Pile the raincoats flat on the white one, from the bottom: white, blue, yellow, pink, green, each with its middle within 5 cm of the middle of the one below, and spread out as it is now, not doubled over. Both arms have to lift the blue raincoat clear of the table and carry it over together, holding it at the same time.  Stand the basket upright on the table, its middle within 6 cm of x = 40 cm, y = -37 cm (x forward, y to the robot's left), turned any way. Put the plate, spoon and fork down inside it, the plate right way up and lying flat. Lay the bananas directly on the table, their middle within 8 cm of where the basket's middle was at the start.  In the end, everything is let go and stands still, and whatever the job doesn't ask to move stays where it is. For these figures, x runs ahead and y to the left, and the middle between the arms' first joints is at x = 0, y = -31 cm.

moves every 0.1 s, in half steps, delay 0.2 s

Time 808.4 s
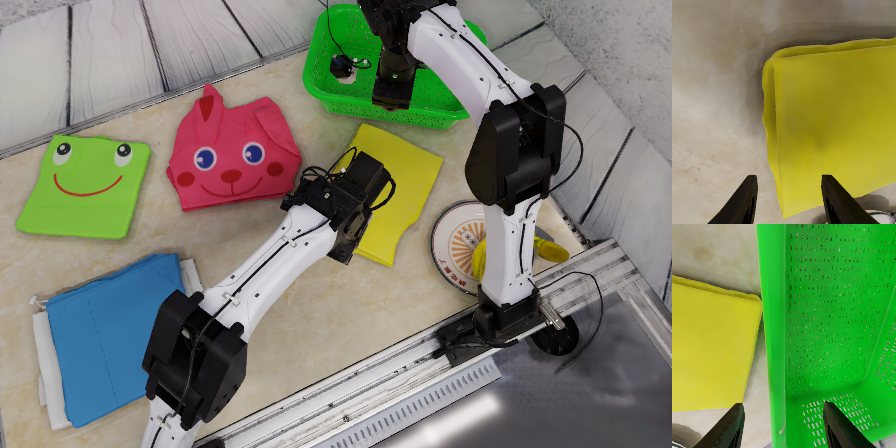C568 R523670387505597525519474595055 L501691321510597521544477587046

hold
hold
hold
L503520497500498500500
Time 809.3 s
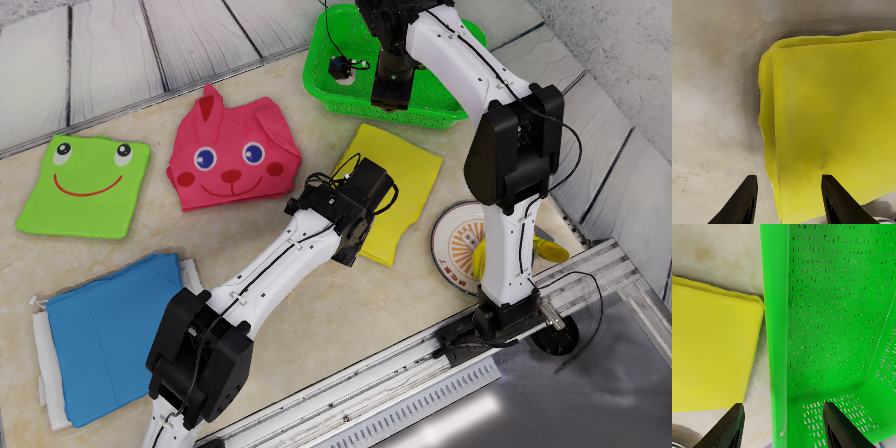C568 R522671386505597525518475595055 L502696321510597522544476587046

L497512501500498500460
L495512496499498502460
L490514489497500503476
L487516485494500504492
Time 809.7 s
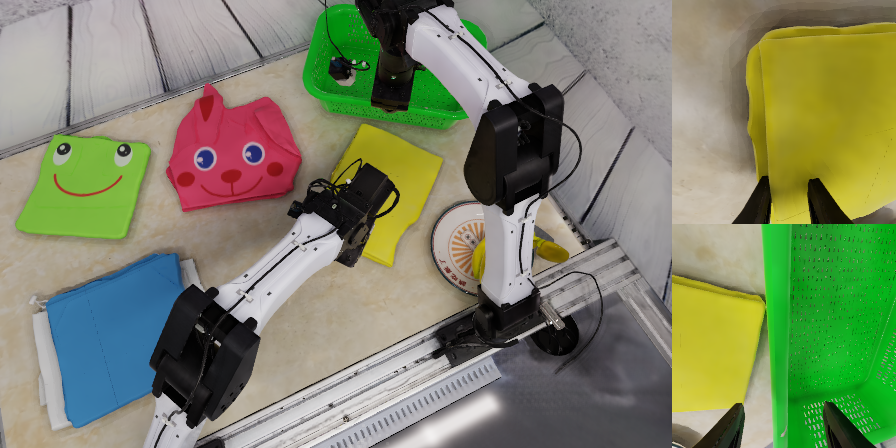C568 R523671386506597524518475595055 L504698322512596524543473586017

L489514486494500504492
L489514486494500504492
L486502483494500504492
L484490477494500504492
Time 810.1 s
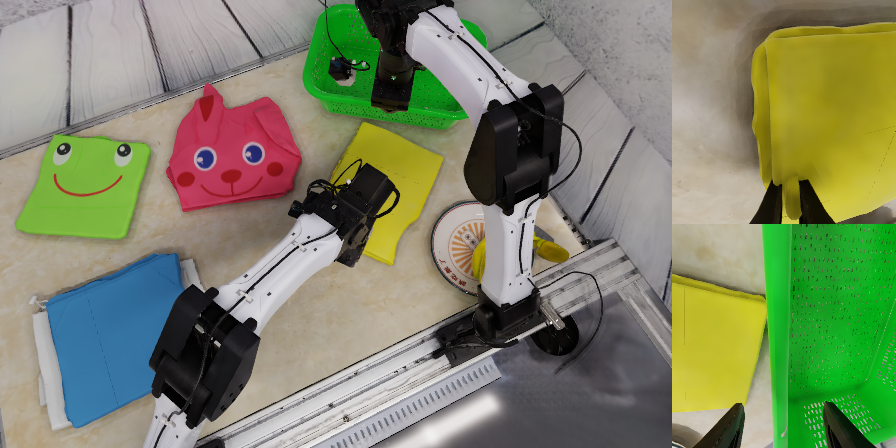C568 R523671386506597524518475595055 L504698322512596525542472586009

L481468469497500503492
L477448463
L476436461
L483424470
L489432480
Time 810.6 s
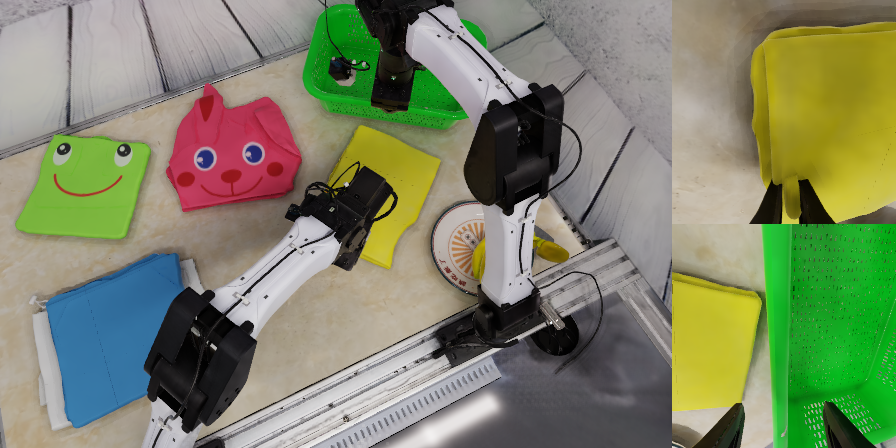C568 R523671386506597524518475595055 L502698320510597523543475587009

L491446485
L495458491
L496460494
L500458496506500496492
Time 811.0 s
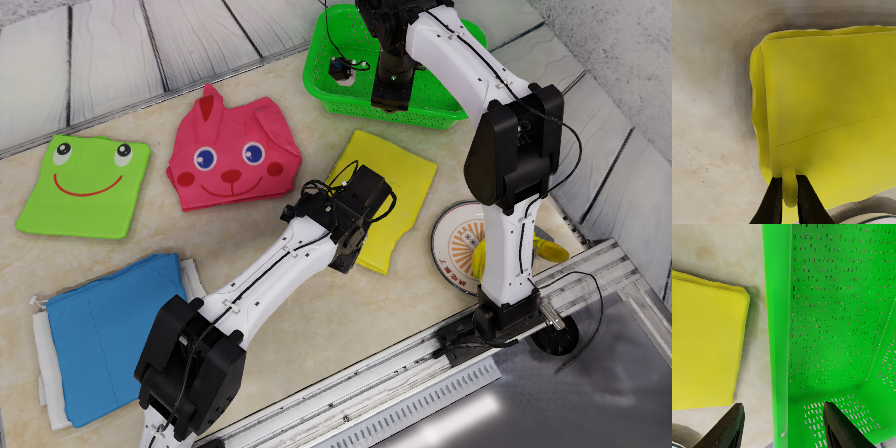C568 R523671386506597524518475595055 L501694317509597522543477587009

L500458496506500496492
L499462497506500496492
L499474497
L498492499
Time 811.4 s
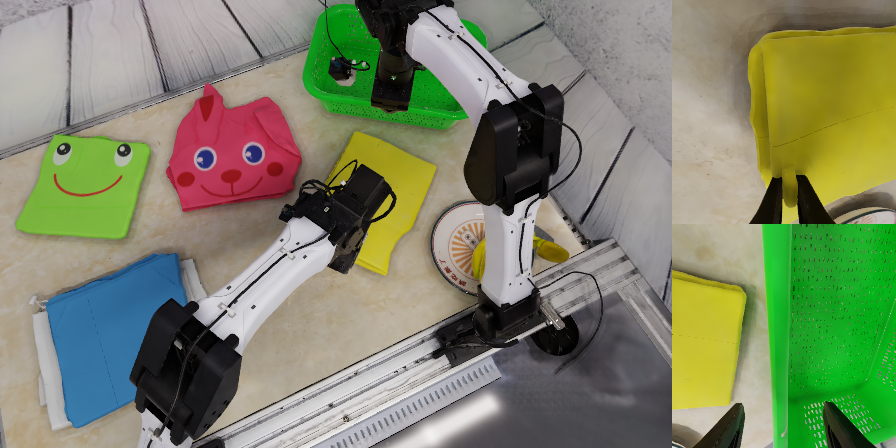C568 R523671386506597524518475595055 L501691317510597523543475587009

L499504497
L500506500
L502504501
L502504501
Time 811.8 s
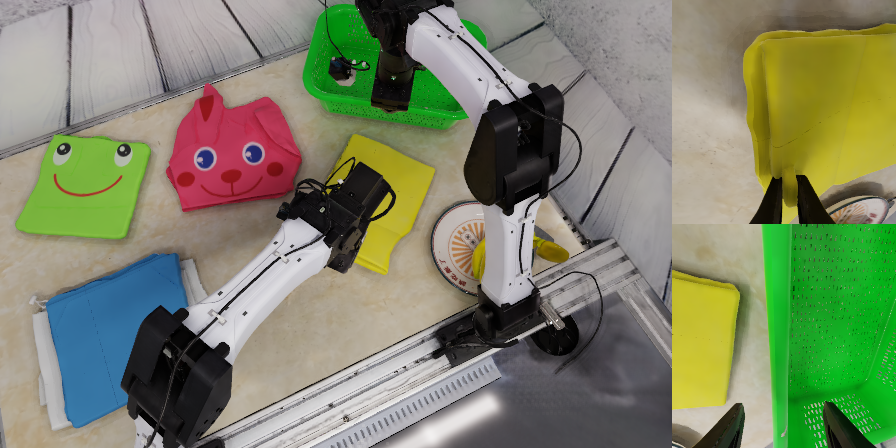C568 R523671386506597524518475595055 L500688317511596524542473587009

L501504503
L502504501
L502504501
L501504503
L502504501
L502504501
L502504501
L501504503
L502504501
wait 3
L482492492497510501492
L465478486497518501492
L434454472500534500492
L412420466502546496492
L396396463506552492492
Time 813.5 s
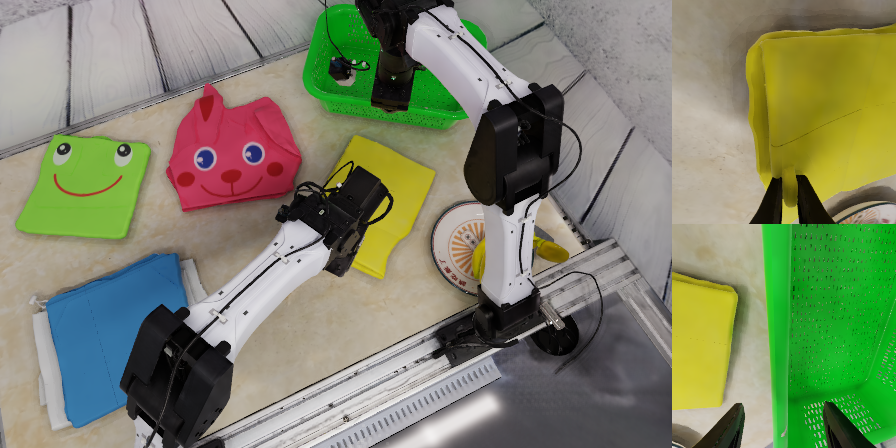C568 R523671386506597524518475595055 L498690314509597521547477585009

L392396461506556492492
L387420448503556495492
L386440441499556497492
L382458437499552497492
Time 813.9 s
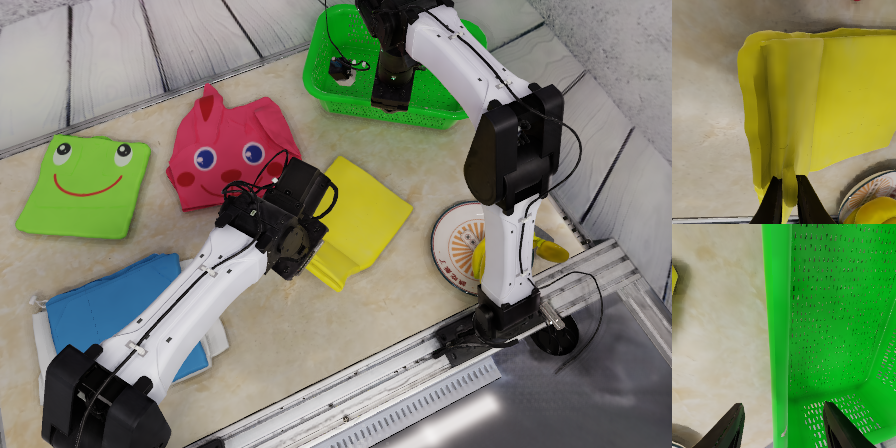C568 R523671386506597524518475595055 L480678310516597521562474574009

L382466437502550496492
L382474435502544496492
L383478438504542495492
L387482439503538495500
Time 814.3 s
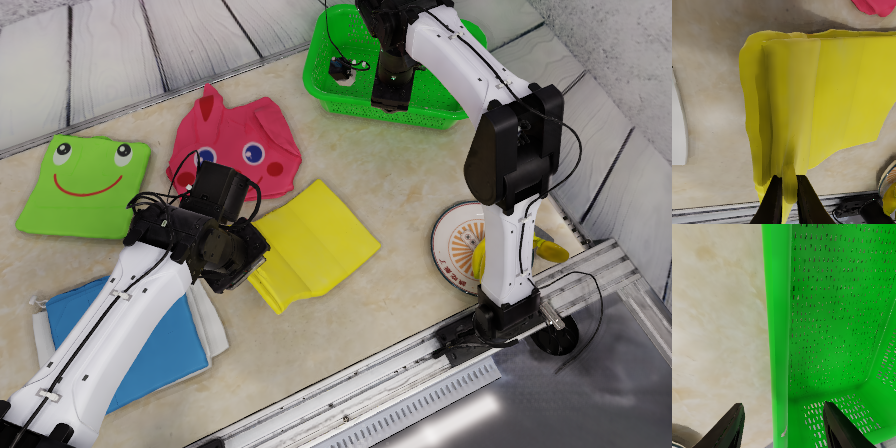C568 R523671386506597524518475595055 L459673301518597515575476562004

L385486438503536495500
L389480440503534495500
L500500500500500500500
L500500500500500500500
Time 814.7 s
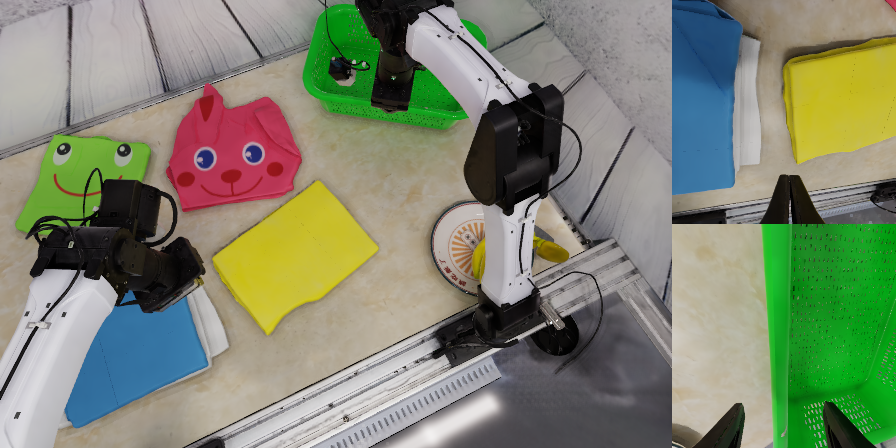C568 R523671386506597524518475595055 L437672293520597512581477554000

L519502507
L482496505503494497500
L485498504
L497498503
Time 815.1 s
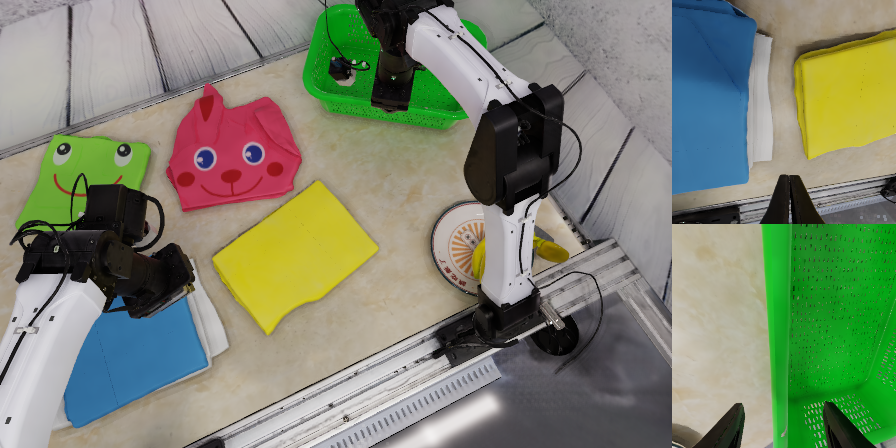C568 R523671386506597524518475595055 L436672291520597511582477553000

L499496502
L500496504
L501496503
L510508507503498499514
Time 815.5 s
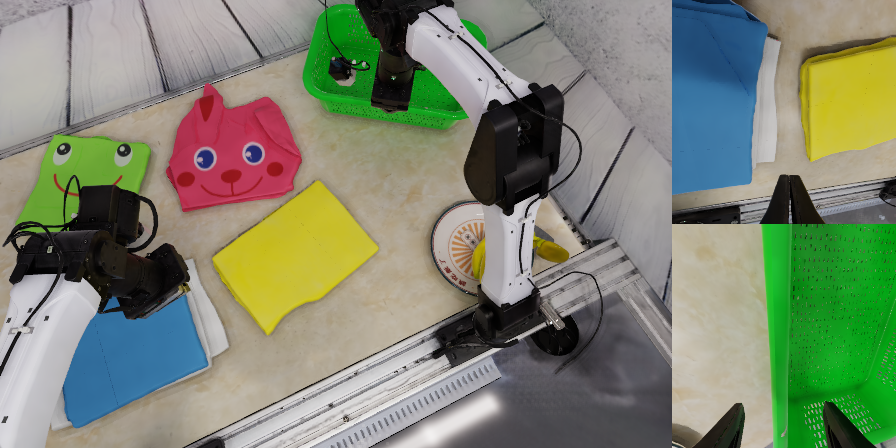C568 R523671386506597524518475595055 L434672291520597511581478554000

L518522508503496499509
L537546515503490499519
L552562522503486497511
L559570529505482498521
L556574537506478496514
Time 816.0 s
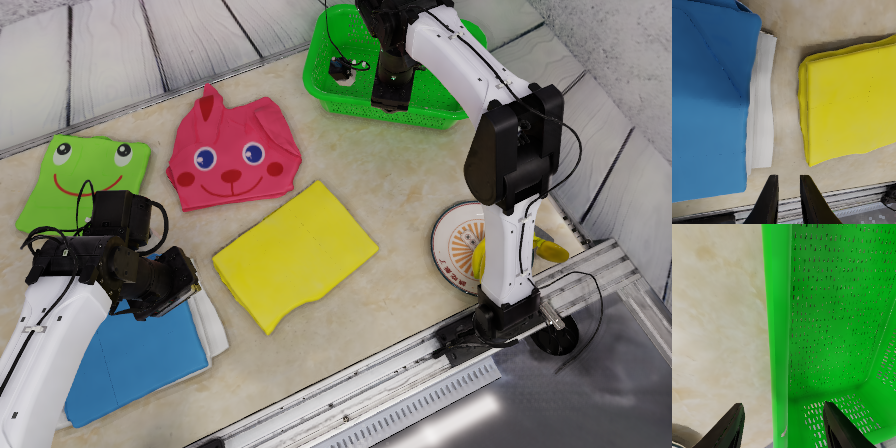C568 R523671386506597524518475595055 L438677291520597511581477554018

L544562538507478499514
L534550536507478499507
L519526531507484499500
L507514523504488500500
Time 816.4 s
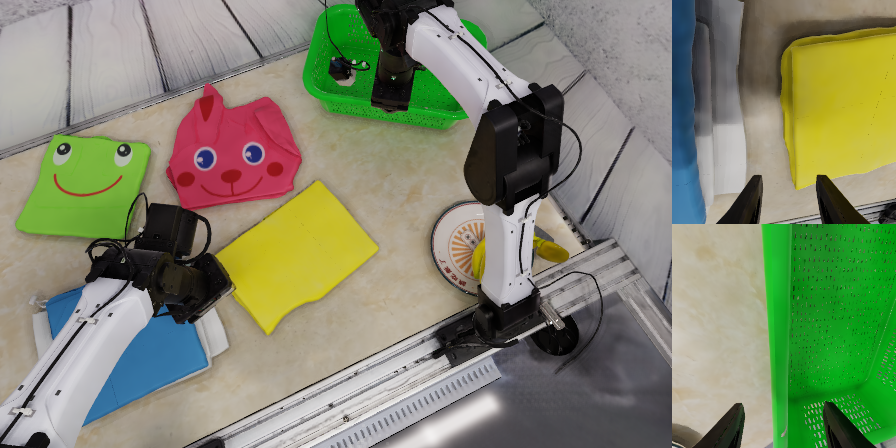C568 R523671386506597524518475595055 L447688293521597513577476559040

L500508515502492501500
L498508508499494502500
L497508505
L498508504
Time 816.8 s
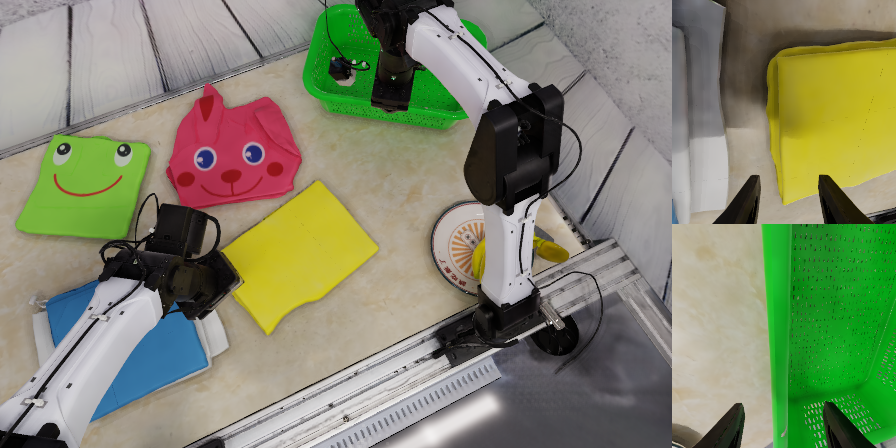C568 R523671386506597524518475595055 L449689295521596517574473561042

L498506504
hold
hold
hold
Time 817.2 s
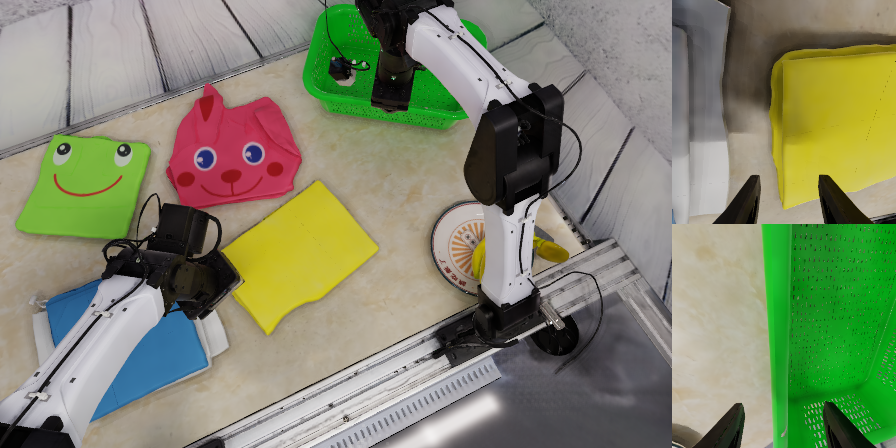C568 R523671386506597524518475595055 L448690296520597516574475563042

L501498503
L504498502
L504498502
hold
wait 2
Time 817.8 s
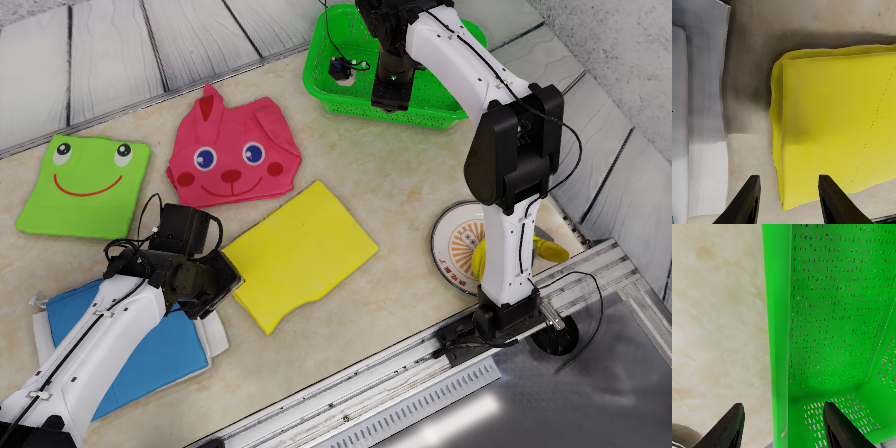C568 R523671386506597524518475595055 L448691296520597516573475563042

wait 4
L506510501
L512520499500502500500
L512534497
L510546492
L504552486
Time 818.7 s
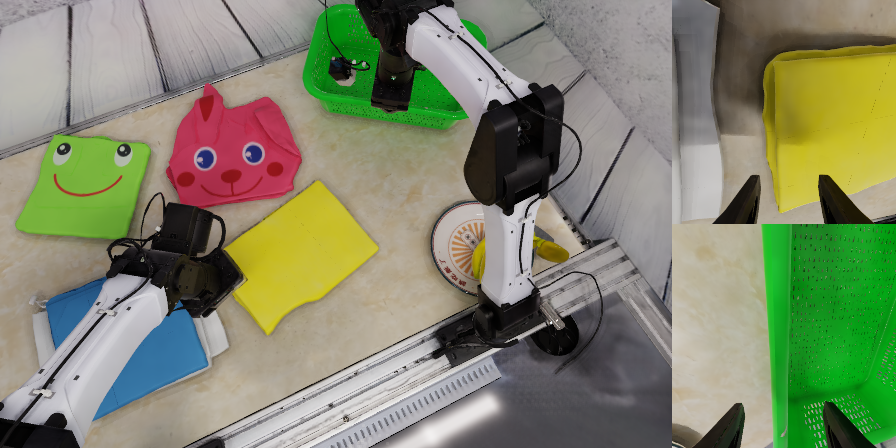C568 R523671386506597524518475595055 L450691297520596517574474562042

L501550487
L500534491
L499520493
L497512492499502502460
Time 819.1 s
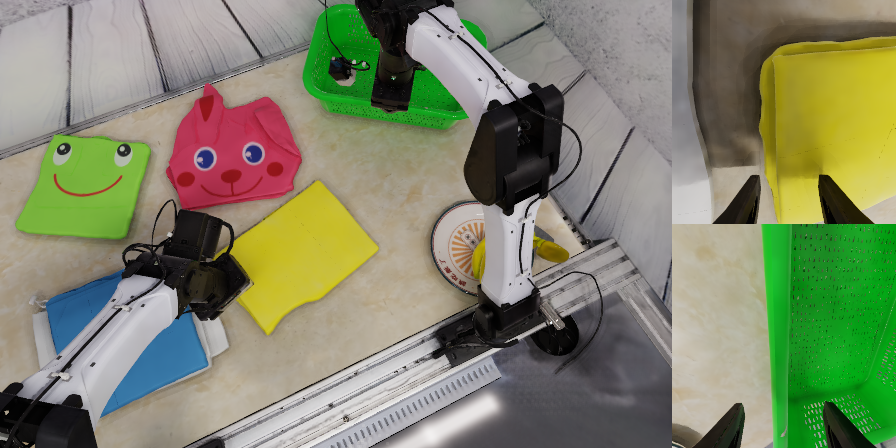C568 R523671386506597524518475595055 L451697296520597516574474562042

L497512488497502501460
L498512486497502503481
L498512486497502503492
L498512486497500503492
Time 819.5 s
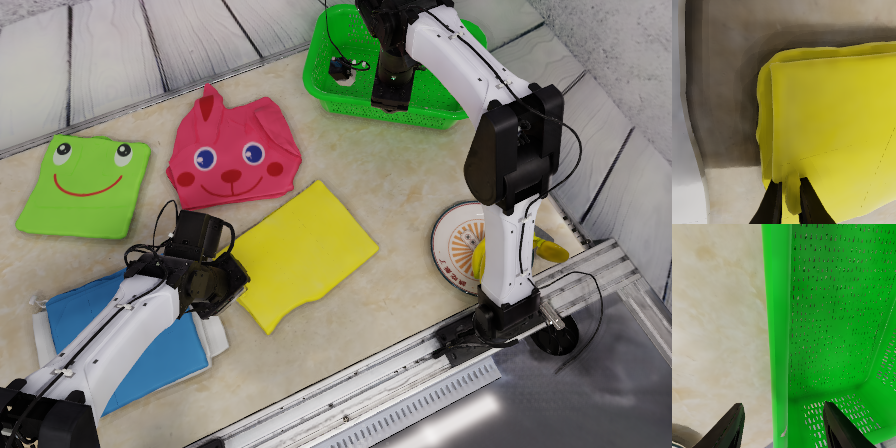C568 R523671386506597524518475595055 L451698297520596518574473562009

L498510486496500500492
L494494484
L493482481
L488458479
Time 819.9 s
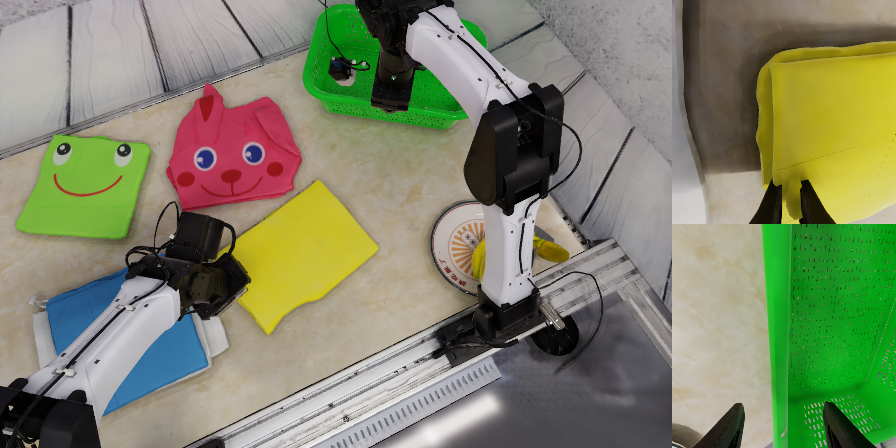C568 R523671386506597524518475595055 L451698297520596518574473562009

L485434475
L481414478501502498492
L481402485
L483416485
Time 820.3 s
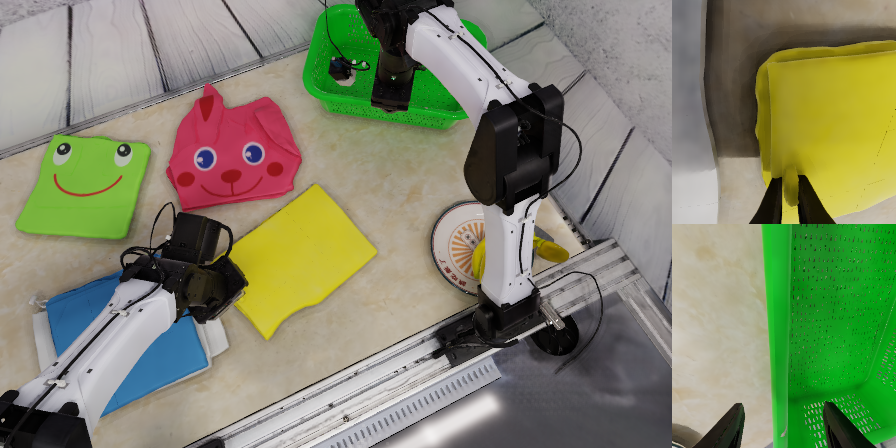C568 R523671386506597524518475595055 L450695295519597516574475562009

L486428487
L492452490
L496464494
L499470497
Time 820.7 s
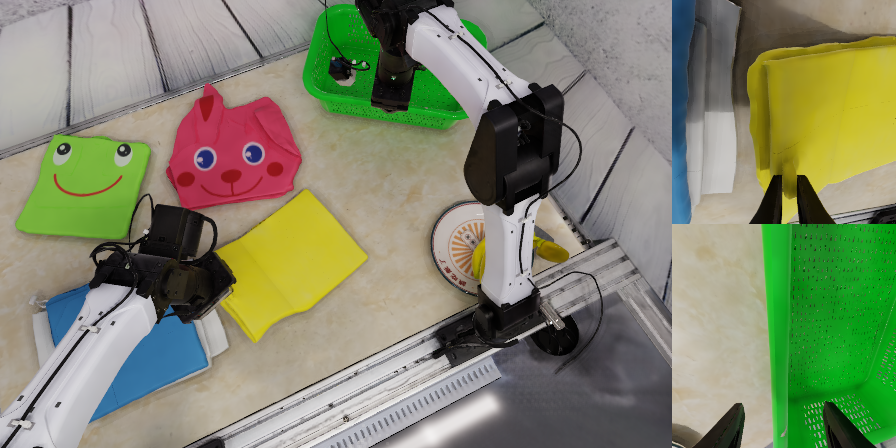C568 R523671386506597524518475595055 L448685293519597516574475562009

L500470500504502495492
L500470504506502496492
L500470504506502496492
L499474506506502496492
